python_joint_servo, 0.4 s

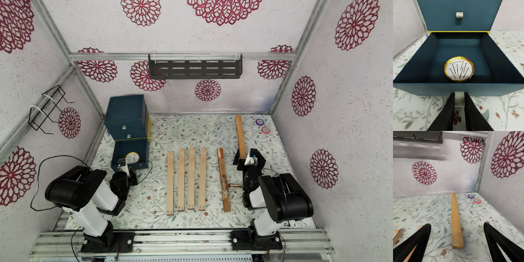R joints 5 92 8 79 16 1, 350 -316 143, 98 -18 -7, -18 -98 1, 94. L joints -12 101 6 68 -18 -9, 320 286 34, 89 11 -43, 12 -99 0, 15. Camera -111 -55 872, 64 -1 -77, -1 -100 0
right.servo_j([0.091, 1.600, 0.132, 1.382, 0.279, 0.026])
right.gripper.move(0.094)
left.servo_j([-0.206, 1.770, 0.103, 1.184, -0.308, -0.154])
left.gripper.move(0.015)

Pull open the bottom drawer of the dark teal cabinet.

left.servo_j([-0.218, 1.746, 0.075, 1.195, -0.324, -0.155])
left.gripper.move(0.000)
